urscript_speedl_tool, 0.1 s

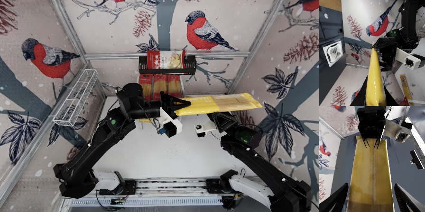R 173 360 293, -70 -70 12, 12 -28 -95, 94. L 89 347 285, 100 -1 10, 3 98 -22, 17. Camera 900, -1 77 64, 100 1 0

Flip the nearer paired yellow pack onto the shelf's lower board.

speedl(in_tool([0.004, 0.005, -0.017, 0.00, 0.00, 0.00]), a=5) # right
rq_move(1) # right
speedl(in_tool([-0.005, 0.006, 0.001, -0.01, -0.03, 0.21]), a=5) # left
rq_move(255) # left
